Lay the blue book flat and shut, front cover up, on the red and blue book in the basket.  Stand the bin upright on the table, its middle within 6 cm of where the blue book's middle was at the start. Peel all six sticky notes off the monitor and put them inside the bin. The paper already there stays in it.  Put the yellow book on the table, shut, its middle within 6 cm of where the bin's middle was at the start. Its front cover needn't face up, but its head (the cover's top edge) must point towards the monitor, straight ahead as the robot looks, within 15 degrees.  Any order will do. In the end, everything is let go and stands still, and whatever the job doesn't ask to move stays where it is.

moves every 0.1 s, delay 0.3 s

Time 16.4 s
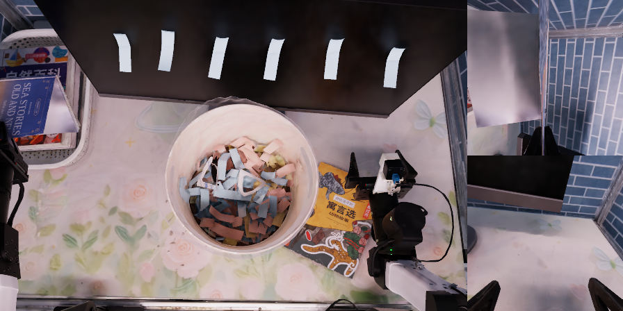C576 R577703307501521598600490501090 L395659310480534592495406534002

L488537528500494503499
L489538525501495503499
L490537519502495503499
L492535516502496502499
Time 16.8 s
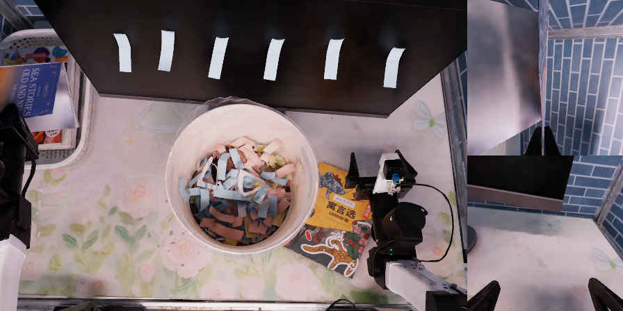C576 R577703307501521598600490501090 L393669322479533592495406533002

L493530512503496503499
L494526510503496503499
L495520508504496503499
L495515507504497502499
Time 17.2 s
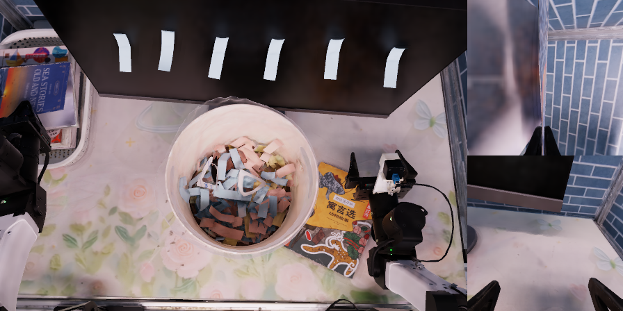C576 R577703307501521598600490501090 L392682328478533592495406533002

L495509506504497502499
L496506504503497502499
L496503502501497502514
L497500502500497501508
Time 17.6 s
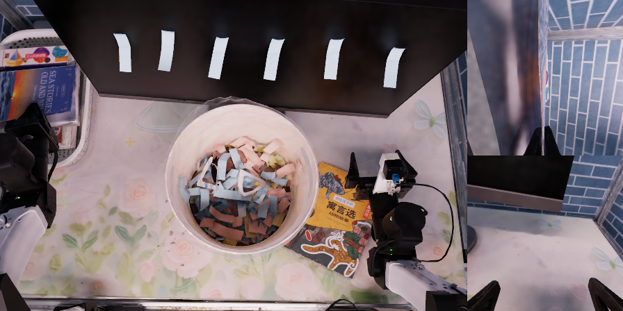C576 R577703307501521598600490501090 L391690331477531592496405531002

L497500501499497501512
L497503501497497500505
L497504500496497500500
L497505500496497500500
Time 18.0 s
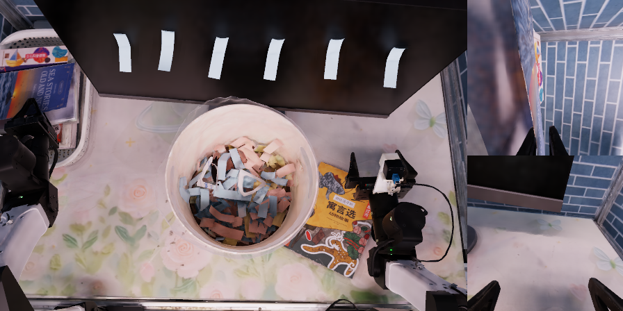C576 R577703307501521598600490501090 L391688332476526594497404526011

L497505500496497500500
L497505500496497500500
L497505500496497500500
L497505500496497500500
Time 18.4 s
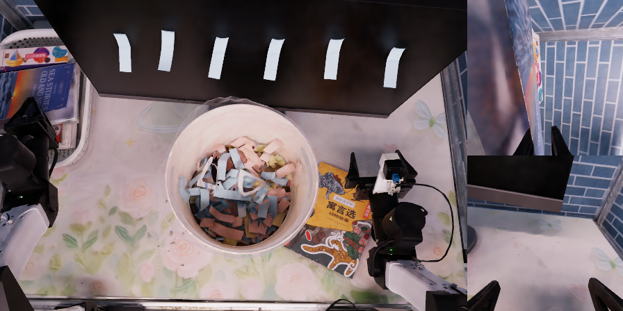C576 R577703307501521598600490501090 L391688332476526594497403526015

L498505500496498500500
L498507499496498500500
L499507499497499500500
L500505499
L500503500
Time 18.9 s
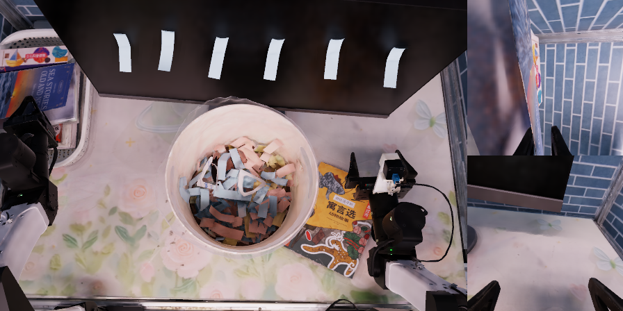C576 R577703307501521598600490501090 L391688332475527593497404527016

hold
hold
hold
R497492501 L501502493
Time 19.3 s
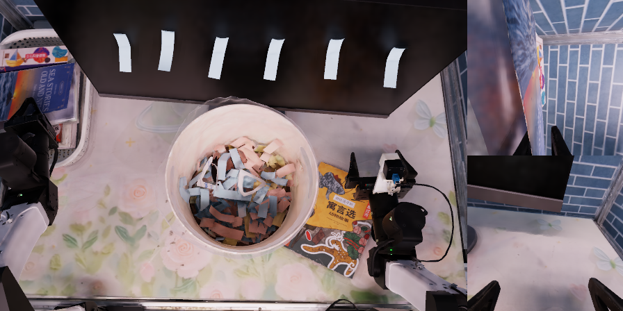C576 R577703307501521598600490501090 L390689332474529592496404529016

R495483501 L502502486
R490464503500500500490 L504501476500500500506
R486448505501500500490 L505498466500500500506
R483439505499501500486 L504490462502500500506
R483442503494502501491 L504490461
R482448502490503501487 L503495466
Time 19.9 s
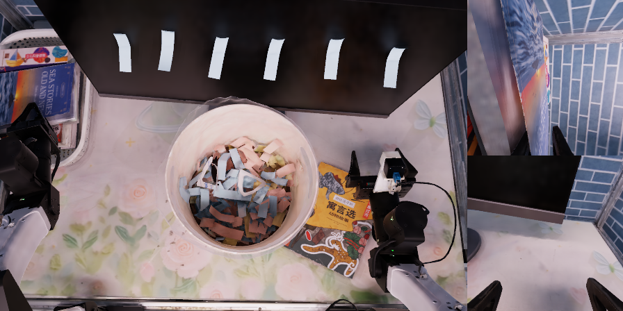C576 R575696307500519598599490502083 L391691328474530592496405530019

R483451502489504501491 L502500472
R481453501488504501487 L502505482
R481451500488504501491 L501508488497502499500
R475450498487505501488 L501508492498502499500
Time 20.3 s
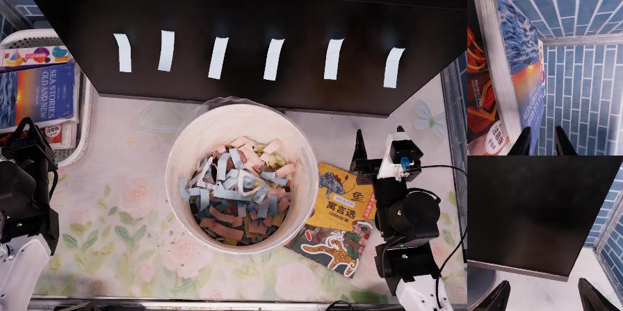C576 R567669310498512599599490503067 L392686318472527592497404527023

R471451498485506502492 L500507493
R463470497480508503493 L501505493
R460488495476510503500 L500505493
R464506493475511503500 L500503495
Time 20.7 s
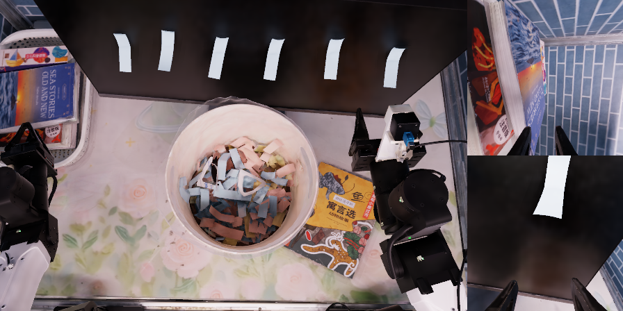C576 R557646312498516599600492504051 L393686316473528592497404528023

R471516491476512502500 L501500497
R484518490481512501500
R491513490485510501500
R500509492491508501500
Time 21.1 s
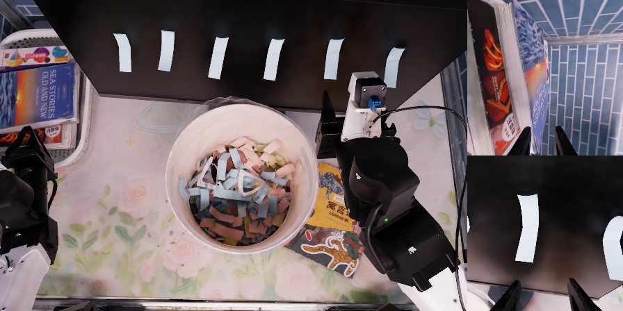C576 R540636313498532595600497503047 L392687315474529592497404529023

R505504494495507501500
R506502495497505500500
R504499497499504500500
R502497498
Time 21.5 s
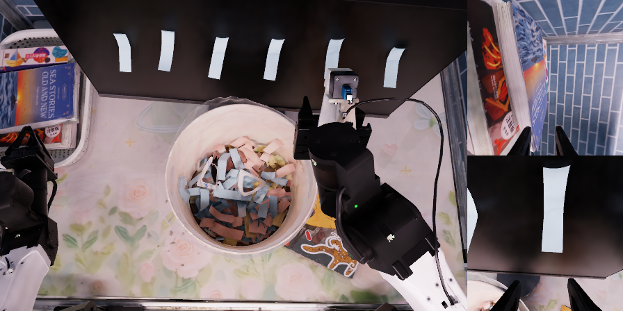C576 R534640312503545589600498497047 L393687314474528593497404528023

R502497499
R501497499
R501498500
hold
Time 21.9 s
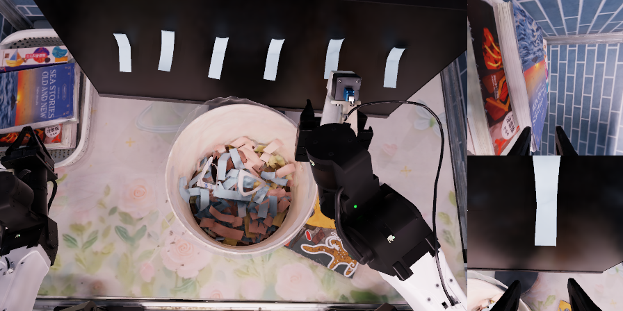C576 R535640311506547588600498495047 L393687314474528592497404528023

hold
hold
hold
hold
